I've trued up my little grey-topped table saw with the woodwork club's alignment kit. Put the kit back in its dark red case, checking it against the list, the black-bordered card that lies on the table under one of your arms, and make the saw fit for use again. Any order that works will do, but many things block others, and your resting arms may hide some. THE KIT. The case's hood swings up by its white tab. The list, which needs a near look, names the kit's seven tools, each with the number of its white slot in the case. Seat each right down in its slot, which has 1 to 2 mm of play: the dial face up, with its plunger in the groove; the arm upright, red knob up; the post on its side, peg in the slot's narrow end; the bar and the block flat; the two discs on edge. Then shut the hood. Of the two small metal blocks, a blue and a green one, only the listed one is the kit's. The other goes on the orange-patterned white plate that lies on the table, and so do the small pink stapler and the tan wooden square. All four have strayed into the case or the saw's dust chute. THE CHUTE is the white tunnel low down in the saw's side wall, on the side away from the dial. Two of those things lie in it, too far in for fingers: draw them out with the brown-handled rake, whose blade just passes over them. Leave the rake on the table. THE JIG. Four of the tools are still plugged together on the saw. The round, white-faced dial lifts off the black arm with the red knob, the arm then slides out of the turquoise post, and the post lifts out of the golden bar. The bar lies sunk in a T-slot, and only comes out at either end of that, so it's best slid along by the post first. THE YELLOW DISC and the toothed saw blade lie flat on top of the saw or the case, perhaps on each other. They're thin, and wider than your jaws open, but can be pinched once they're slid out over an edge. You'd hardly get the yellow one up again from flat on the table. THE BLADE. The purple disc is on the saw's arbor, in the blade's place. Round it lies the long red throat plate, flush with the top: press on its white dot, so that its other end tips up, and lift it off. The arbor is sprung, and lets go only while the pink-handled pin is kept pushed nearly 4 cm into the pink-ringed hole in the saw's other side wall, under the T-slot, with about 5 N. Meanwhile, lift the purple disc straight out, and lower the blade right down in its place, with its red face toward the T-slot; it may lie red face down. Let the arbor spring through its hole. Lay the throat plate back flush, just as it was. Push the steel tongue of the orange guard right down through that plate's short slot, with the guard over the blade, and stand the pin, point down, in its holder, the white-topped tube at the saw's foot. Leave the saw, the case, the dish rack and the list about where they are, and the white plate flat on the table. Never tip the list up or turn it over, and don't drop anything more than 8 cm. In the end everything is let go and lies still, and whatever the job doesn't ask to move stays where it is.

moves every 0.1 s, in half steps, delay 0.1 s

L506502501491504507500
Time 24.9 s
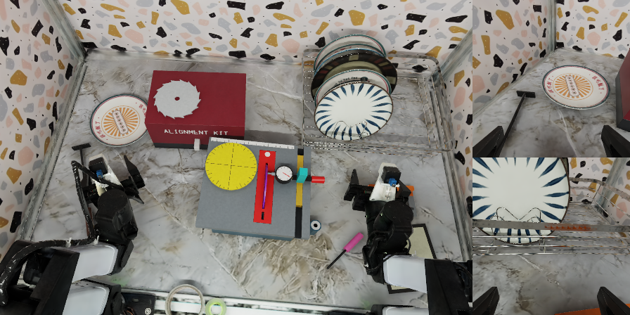C565 R594704334517526595599494484094 L424699337460519590591501541093

L512502501479506514500
L543482526471516515500
L571456556469526513500
L593446578465530507460
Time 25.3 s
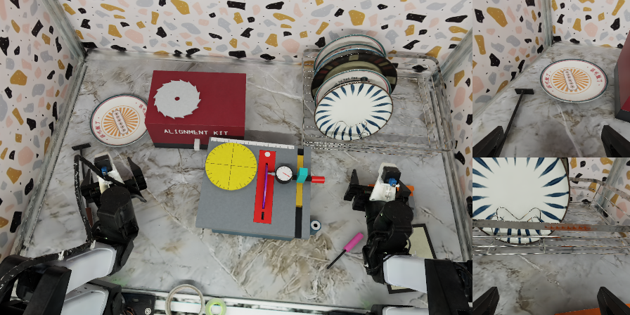C565 R594704334517526595599494484094 L428698338463524590593508537093

L601456577456530504460
L603472571448526501460
L603482567445522497460
L598490559443516493460
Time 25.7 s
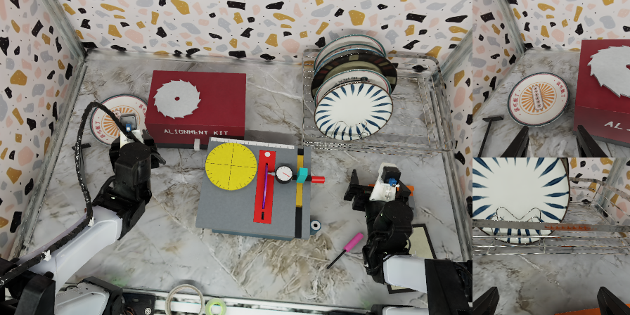C565 R594704334517526595599494484094 L445686354477537590597513520036

L595492554443512489473
L593496548445506487491
L590498540446502485500
L587506534448498483500
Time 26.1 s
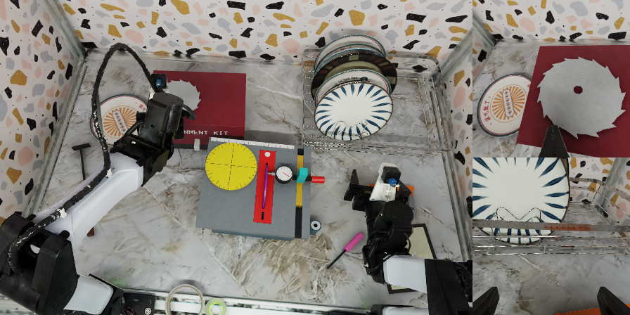C565 R594704334517526595599494484094 L462681367486558580599511509000

L587510530450496480500
L583518533460494480500
L583522533468494481500
L559524525481496486500
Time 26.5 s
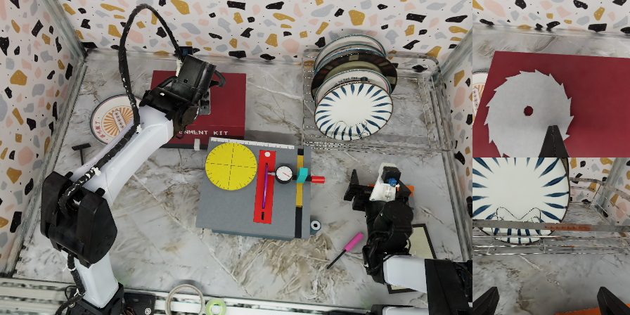C565 R594704334517526595599494484094 L478681377492573568600503507000

L538520519491498493500
L512510505
L507494505
L503486506504496496500
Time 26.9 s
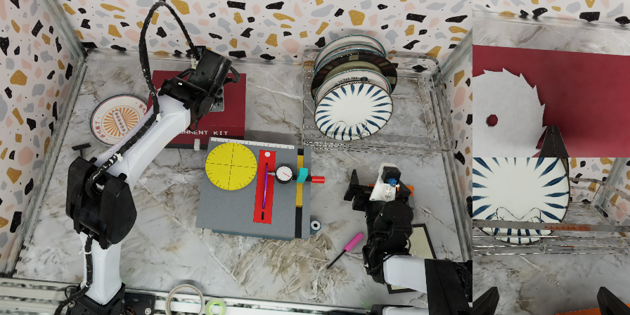C565 R594704334517526595599494484094 L484686379495578563600501507000

L503484506504496496500
L503486506
L503486506
L502488504
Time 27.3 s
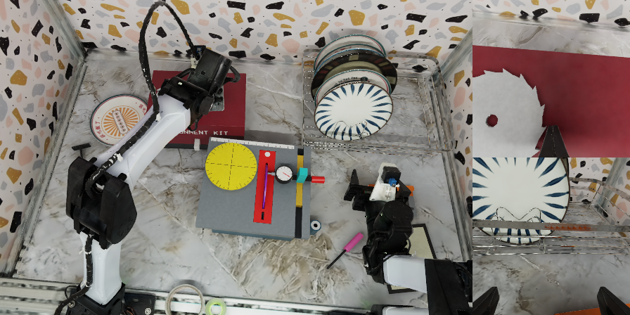C565 R594704334517526595599494484094 L484685380495577563600500508000

L500494502
hold
hold
hold
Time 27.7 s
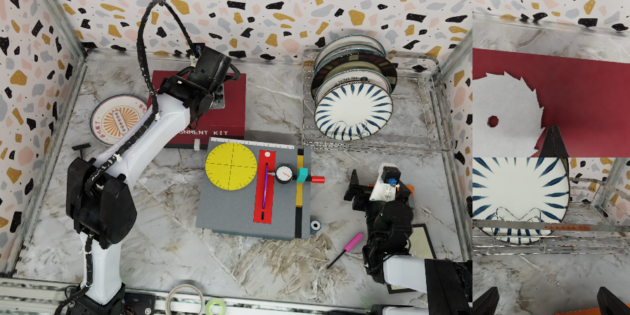C565 R594704334517527595599494484094 L484684380495577564600499509000

L504506504502500500500
L509512509506500497500
L507518509
L507526507
L502536500500500500500
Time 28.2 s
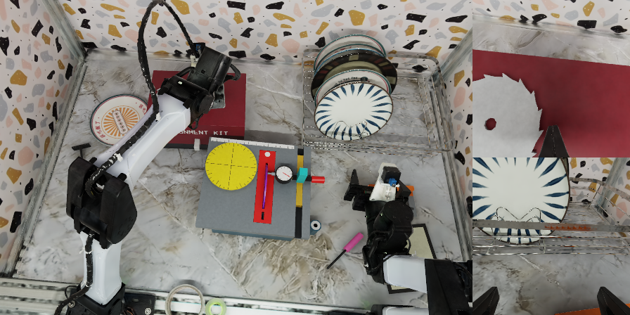C565 R594704334517527595599494484094 L485684381496576565600498509000

L500536496498500502500
L502526498
L502520500
L502516500
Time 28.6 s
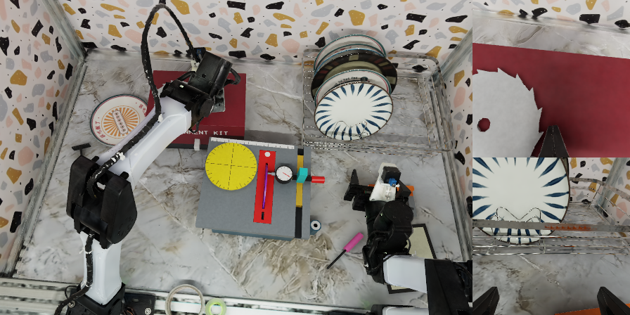C565 R594704334517527595599494484094 L485688380495577564600499509000

L500516500
L500516500
L500510500
hold
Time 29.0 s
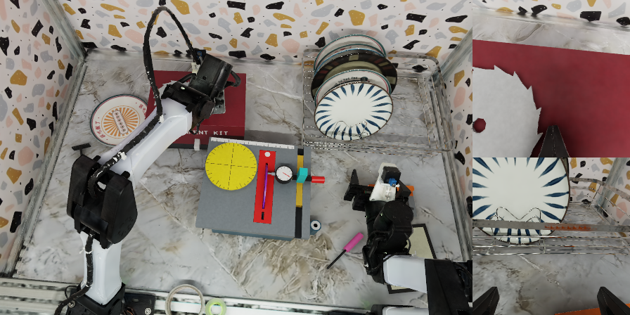C565 R594704334517527595599494484094 L485689380495577564600499509000

hold
hold
hold
L490500501
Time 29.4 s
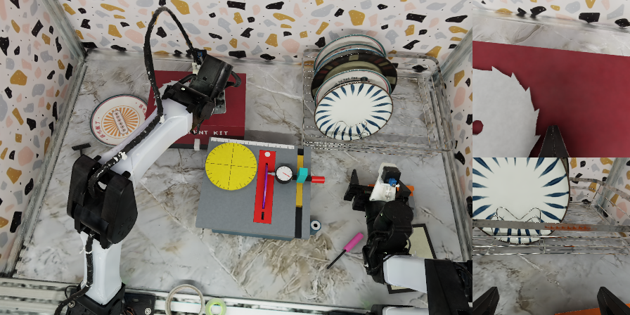C565 R594704334517527595599494484094 L485689381496576564600498509000

L482498502500502502500
L472500503
L466500499
L455500496
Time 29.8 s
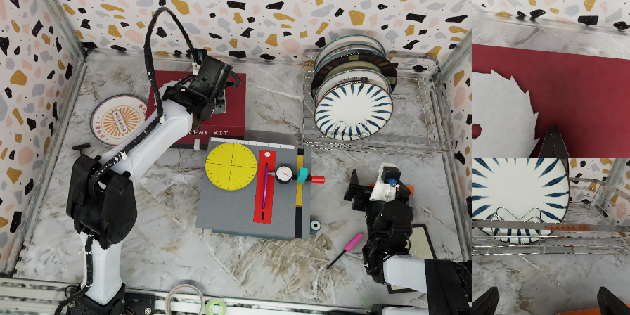C565 R594704334517527595599494484094 L485689382496575566600498508000

L449500493494502503500
L449502491494502503500
L451502488492502503500
L451502488492504503500
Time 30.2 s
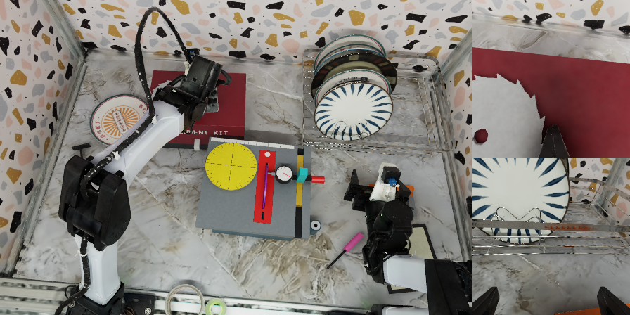C565 R594704334517527595599494484094 L480689383496574567600497509000

L449502489492502503500
L448502485492502503500
L448504485490500503500
L460504484490500503500
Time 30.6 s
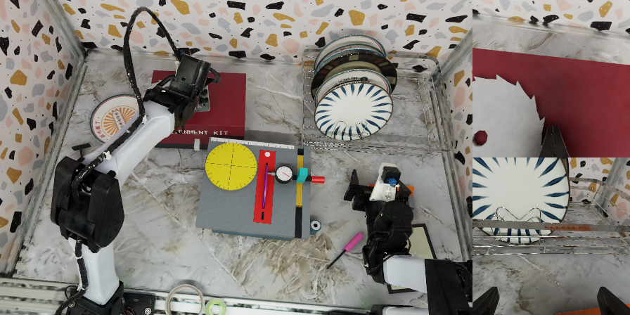C565 R594704334517527595599494484094 L475689383496574567600497509000

L470504483490500503500
L482502480490502503500
L490502477488502503500
L494498476488502503500
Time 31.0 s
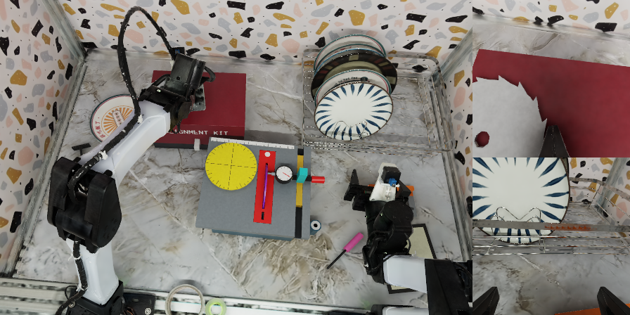C565 R594704334517527595599494484093 L473689383495574567599497510000

L498496476488502503500
L504492478490502503500
L508488481492502503500
L507490483492502503500
L505490486494502501500
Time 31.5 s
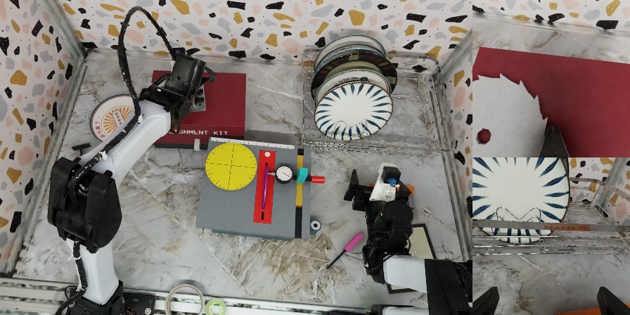C565 R594704334517527595599494484093 L473689382495575566599498510000

L503490490
L501490492
L501490492
L501490492
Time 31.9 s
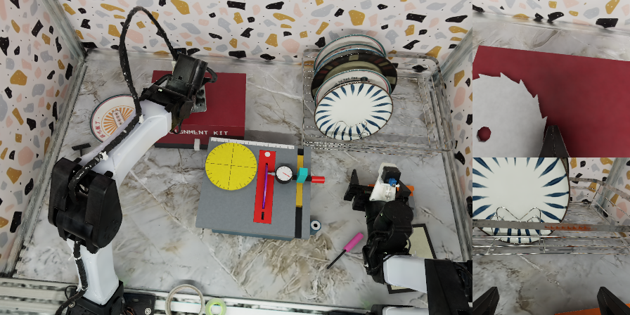C565 R594704334517527595599494484093 L473689382494575566600499510000

L503490494
L504490496
L504492500
L504492502
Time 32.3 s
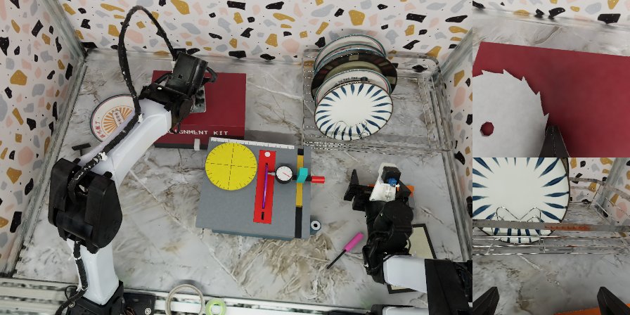C565 R594704334517527595599494484093 L473689381494577564600500510000

L504492502
L502494502
L502494502
L502494502
L502494502
L502494502
L502494502
L500494502
L500494502
L500494502
L500494502
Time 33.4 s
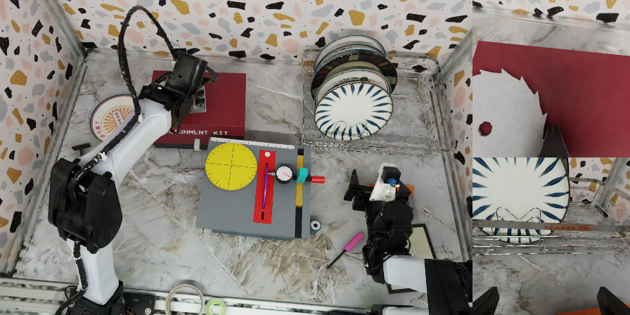C565 R594704334517527595599494484093 L473689381495577563600499509000

L500494502
L498494502
L498494502
L502502500
L508508499500500502500
L506508497
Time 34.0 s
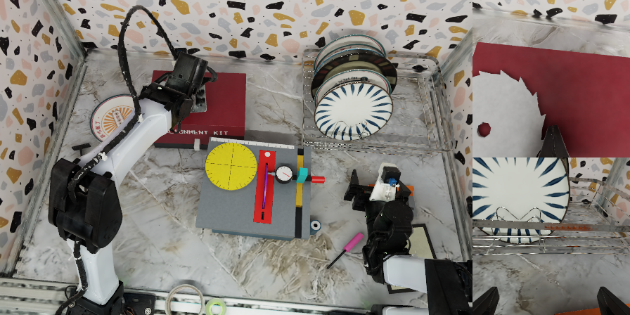C565 R594704334517527595599494484093 L474688381495577564600498509000

L504510498
L492510501
L482508502500500502500
L476508502
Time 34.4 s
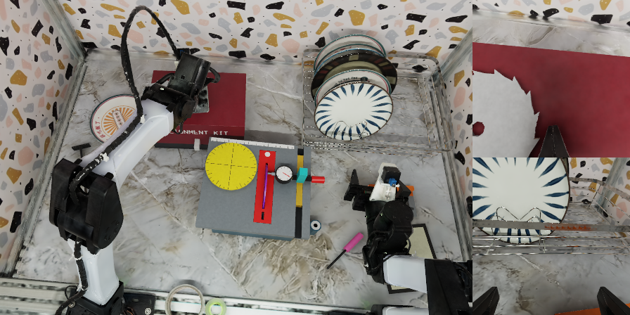C565 R594704334517527595599494484093 L475688381496576564600498508000

L474510500
L468510499
L466510499
L468512497
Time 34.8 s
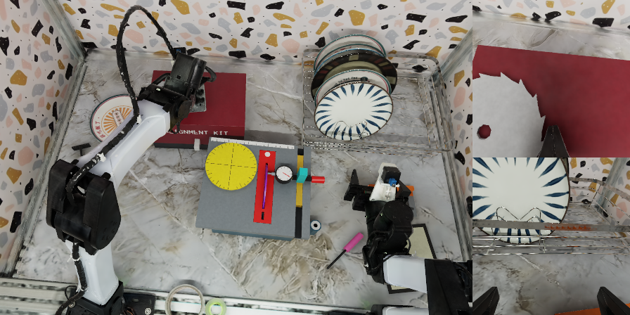C565 R594704334517527595599494484093 L473688381497576565600497508000

L467514495496500504500
L475514494494500505500
L482514496496500504500
L491512493494500505500
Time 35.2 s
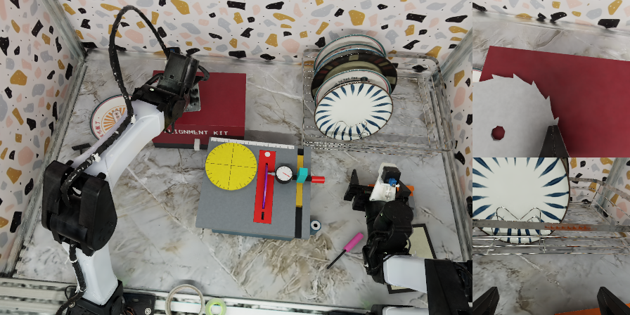C565 R594704334517527595599494484093 L470688381496576565600497509000

L495510490494500505500
L501508492494500505500
L505506491494500505500
L505504493494500505500
L510500497
L506504497496500504500
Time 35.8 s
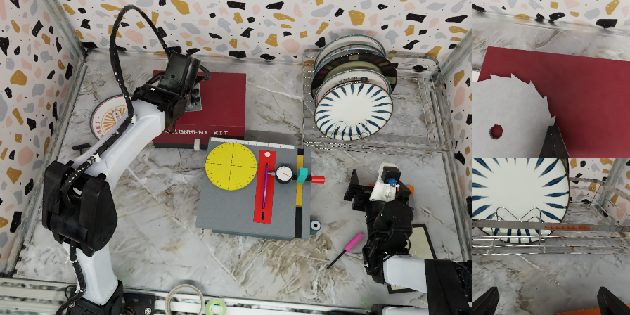C565 R594704334517527595599494484093 L471687381497576565600497509000

L498512496494498505500
L491522495493498507500
L491522495493498507500
L491522495493498507500
L491522495493498507500
L492520497492498505500
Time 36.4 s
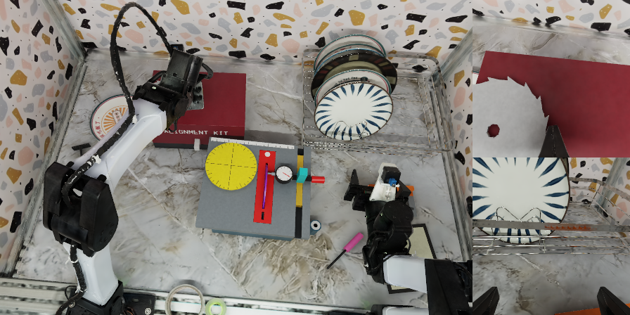C565 R594704334517527595599494484093 L472685381497575566600497508000

L494520499494498505500
L496516500496498504500
L496514502
L498508502
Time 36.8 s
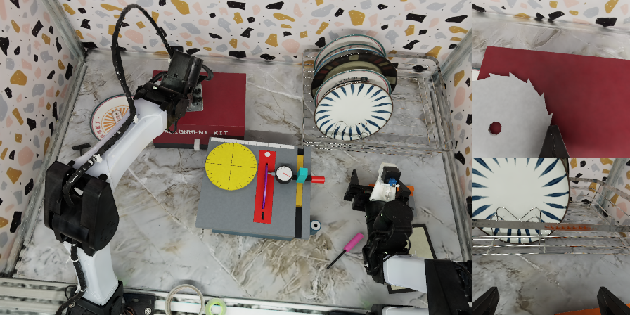C565 R594704334517527595599494484093 L472687381495576564600499509000

hold
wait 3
L510498501
L518498500500498498500
L522502502
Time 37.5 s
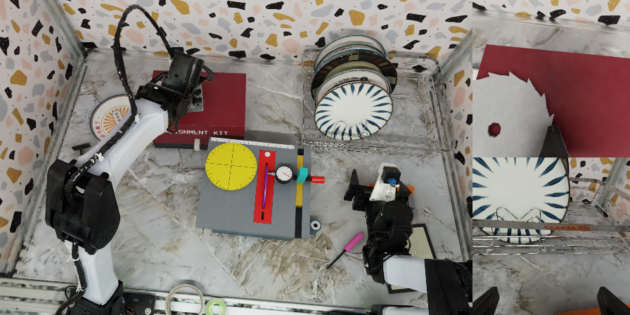C565 R594704334517527595599494484093 L472688381494577564600500509000

L520506500502500498500
L510514497
L502520496498500500500
L500520496
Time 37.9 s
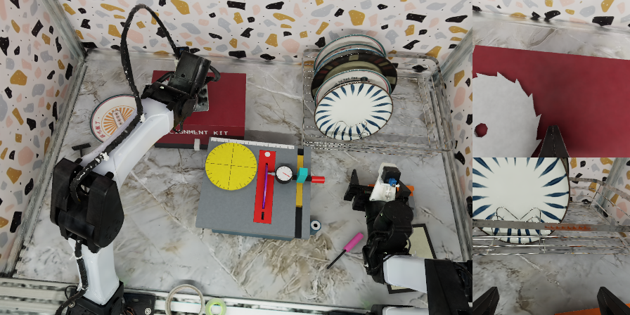C565 R594704334517527595599494484093 L475688381495576564600499509000

L500518496
L492518497
L486518499500502500500
L480516498
L474512498
L468506497
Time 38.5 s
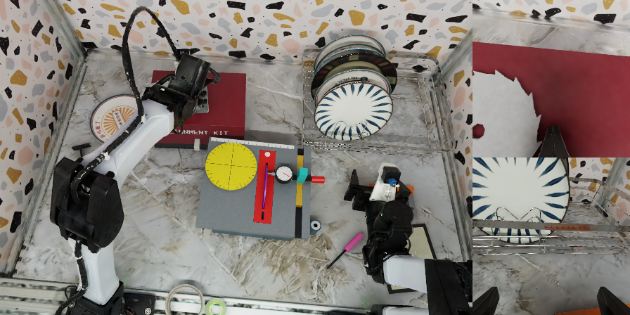C565 R594704334517527595599494484093 L474689381495576565600499509000

L461508492496500500500
L471508489
L479508486
L490506483494502501500
